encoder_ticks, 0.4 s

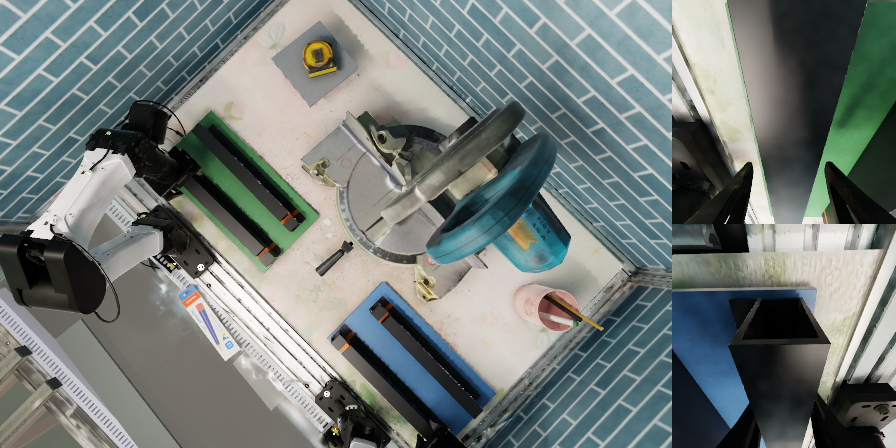R joints -55 80 42 -59 -4 34, 110 -441 48, -2 14 -99, -100 0 2, 39. L joints 38 71 37 -60 7 -53, 130 380 54, 1 -14 -99, 100 2 1, 64. Camera 280 24 909, 3 4 -100, 70 -71 0
1417,2957,2526,1382,2003,2439,39,2485,2853,2464,1365,2122,1443,64

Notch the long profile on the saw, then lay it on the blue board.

1417,2954,2520,1403,2001,2446,0,2458,2813,2543,1262,2108,1433,64
